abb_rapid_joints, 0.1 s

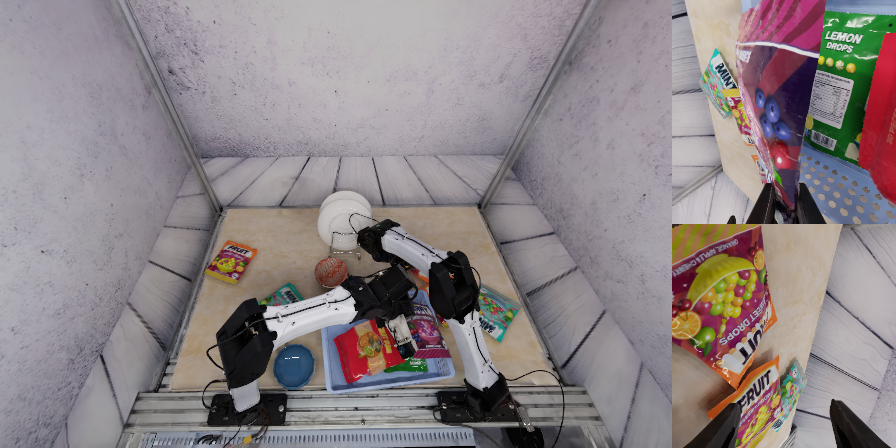R joints 34 133 113 -88 53 21, 405 -206 117, 27 -77 -57, 21 -53 82, 60. L joints -63 102 81 -32 10 106, 191 -125 152, 12 -61 -79, -10 78 -62, 11. Camera -125 68 900, 66 0 -75, -1 -100 -1
T_ROB_R: MoveAbsJ [33.5,132.7,112.6,-88.2,53.3,21.2], vmax, fine, tool0;
T_ROB_R: g_MoveTo 60.4;
T_ROB_L: MoveAbsJ [-62.6,102.0,81.1,-32.3,10.5,105.5], vmax, fine, tool0;
T_ROB_L: g_MoveTo 11.4;

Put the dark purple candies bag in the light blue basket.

T_ROB_R: MoveAbsJ [33.5,132.7,112.6,-88.2,53.2,21.2], vmax, fine, tool0;
T_ROB_R: g_MoveTo 60.2;
T_ROB_L: MoveAbsJ [-62.8,105.2,81.9,-36.1,7.9,105.1], vmax, fine, tool0;
T_ROB_L: g_MoveTo 0.0;
